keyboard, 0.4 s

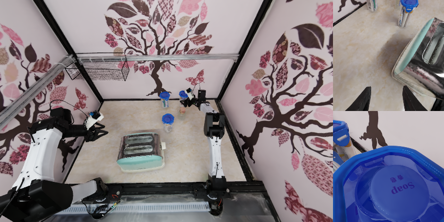R 151 709 728, -68 38 63, 68 1 73, 81. L -351 544 320, 56 70 45, 63 -1 -77, 47. Camera 796, -1 77 64, 100 1 0

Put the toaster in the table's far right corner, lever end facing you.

R> d9 r6 s9 z11 L> x1
